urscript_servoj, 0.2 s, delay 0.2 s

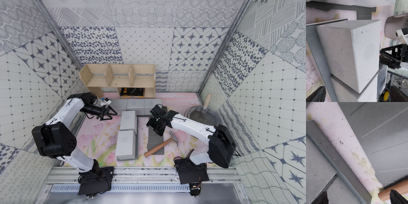R joints 39 81 57 -44 -12 78, 222 -69 123, 12 40 -91, -55 -73 -40, 75. L joints 2 100 87 -82 48 13, 312 198 202, -4 -76 -65, -12 -64 76, 78. Camera -75 -44 804, 63 -6 -78, -10 -100 0
servoj([0.6777, 1.4197, 1.0014, -0.7653, -0.2111, 1.3615]) # right
rq_move(40) # right
servoj([0.0411, 1.7530, 1.5164, -1.4259, 0.8439, 0.2338]) # left
rq_move(29) # left

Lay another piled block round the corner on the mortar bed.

servoj([0.6149, 1.5483, 1.1383, -0.5891, -0.4995, 1.0332]) # right
rq_move(39) # right
rq_move(28) # left
